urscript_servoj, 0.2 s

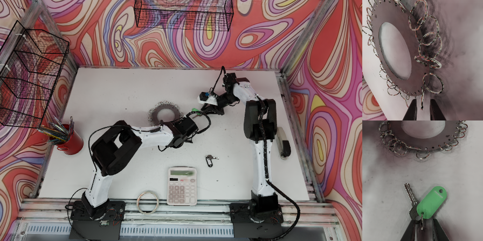R joints 8 144 115 -59 -47 -88, 459 -120 19, -8 72 -68, 99 11 -1, 19. L joints -49 119 73 -29 -42 22, 350 66 21, 61 31 -73, -66 -30 -69, 14. Camera -123 -5 932, 50 0 -87, 1 -100 1
servoj([0.1430, 2.5183, 2.0030, -1.0266, -0.8165, -1.5434]) # right
rq_move(203) # right
servoj([-0.8600, 2.0827, 1.2732, -0.5043, -0.7379, 0.3804]) # left
rq_move(216) # left

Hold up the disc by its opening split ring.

servoj([0.1427, 2.5078, 1.9909, -1.0257, -0.8118, -1.5425]) # right
rq_move(206) # right
servoj([-0.8625, 2.0792, 1.2747, -0.5067, -0.7406, 0.3774]) # left
rq_move(215) # left
